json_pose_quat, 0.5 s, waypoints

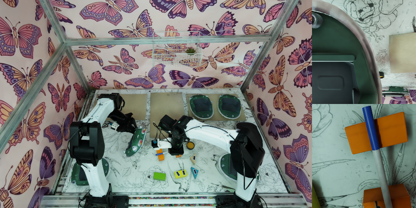R 223 -11 79, -6 13 -99, 100 1 -6, 24. L 320 183 130, -17 -58 -80, 97 -25 -2, 20. Camera -116 61 883, 63 1 -77, -1 -100 -2
{"right": {"position": [0.223, -0.011, 0.079], "rotation": [0.066, -0.703, -0.708, -0.026], "gripper": 0.024}, "left": {"position": [0.320, 0.183, 0.130], "rotation": [0.188, 0.749, 0.581, -0.257], "gripper": 0.020}}

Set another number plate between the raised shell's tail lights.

{"right": {"position": [0.178, -0.064, 0.088], "rotation": [0.021, -0.900, -0.436, 0.002]}, "left": {"rotation": [0.187, 0.750, 0.581, -0.256], "gripper": 0.000}}
